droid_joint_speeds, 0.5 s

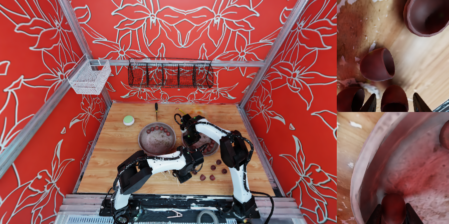R joints 31 126 100 -63 1 -1, 360 -90 29, 0 -1 -100, 53 -85 1, 28. L joints -63 113 79 -58 0 -3, 153 -12 29, -1 2 -100, -87 -49 0, 48. Camera -92 60 861, 66 0 -75, 1 -100 1

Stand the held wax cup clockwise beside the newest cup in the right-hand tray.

[0.01, 0.00, 0.00, 0.00, 0.00, 0.01, 0.76, 0.00, 0.00, 0.00, 0.00, 0.00, 0.00, 0.51]
